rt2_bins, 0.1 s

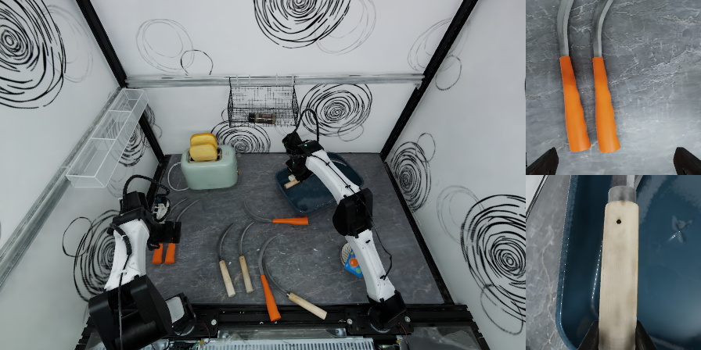R 525 -97 122, 41 -9 -91, -75 -59 -29, 25. L 245 393 126, 33 0 -94, 1 -100 1, 88. Camera -125 61 883, 65 -1 -76, -1 -100 0

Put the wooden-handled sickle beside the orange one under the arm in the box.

0 127 128 119 127 131 128 255 128 128 128 128 128 128 1
